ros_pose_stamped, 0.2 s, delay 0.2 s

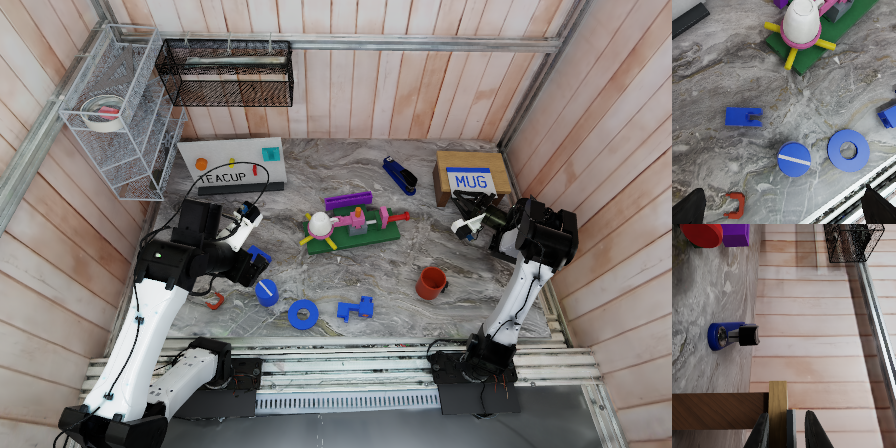R 450 -332 101, 65 76 -1, 2 0 100, 24. L 201 219 234, 47 -33 -82, -57 -82 0, 94. Camera -180 50 950, 54 -3 -84, -3 -100 2
right_pose: {position: {x: 0.4500, y: -0.3317, z: 0.1007}, orientation: {x: 0.253, y: 0.664, z: 0.661, w: 0.240}}
right_gripper: {position: 0.0236}
left_pose: {position: {x: 0.2006, y: 0.2187, z: 0.2339}, orientation: {x: 0.910, y: -0.288, z: 0.286, w: 0.090}}
left_gripper: {position: 0.0938}

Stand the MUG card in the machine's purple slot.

right_pose: {position: {x: 0.4500, y: -0.3313, z: 0.1011}, orientation: {x: 0.253, y: 0.664, z: 0.661, w: 0.240}}
right_gripper: {position: 0.0000}
left_pose: {position: {x: 0.2005, y: 0.2187, z: 0.2340}, orientation: {x: 0.910, y: -0.287, z: 0.286, w: 0.090}}
